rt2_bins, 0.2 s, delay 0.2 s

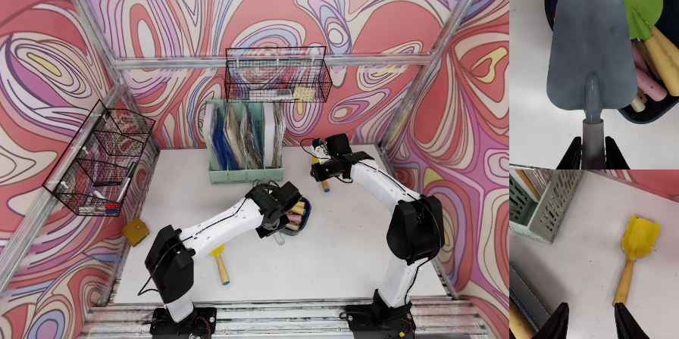R 475 -175 143, 53 18 -83, 37 -93 3, 43. L 249 21 138, 25 -10 -96, 41 -89 20, 21. Camera -102 69 872, 63 1 -78, -1 -100 -2

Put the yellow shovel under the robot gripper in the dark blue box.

0 141 117 120 127 141 111 139 140 118 127 125 127 150 244
